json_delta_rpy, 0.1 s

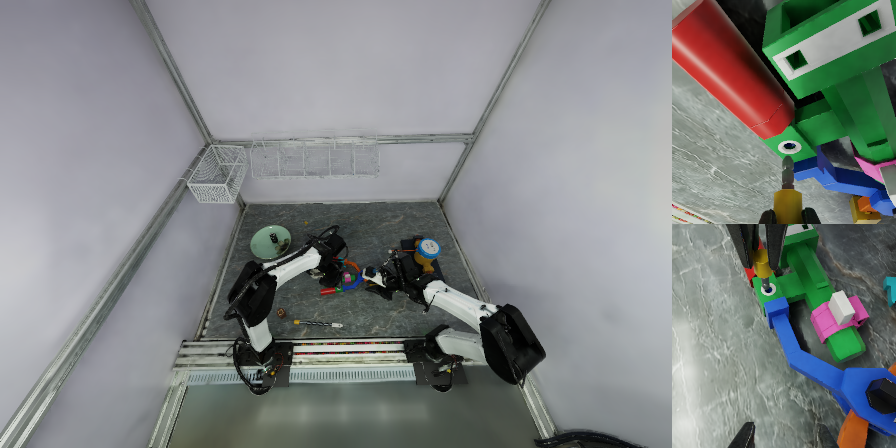R 214 -89 81, 19 73 -65, 97 -25 0, 28. L 227 32 75, -14 -33 -93, 92 -38 -1, 12. Camera -108 38 889, 62 0 -78, -2 -100 -1

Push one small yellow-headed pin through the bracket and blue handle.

{"right": {"grip": 0.31}, "left": {"position": {"x": 0.6, "y": 0.8, "z": -0.3}, "grip": 0.00}}
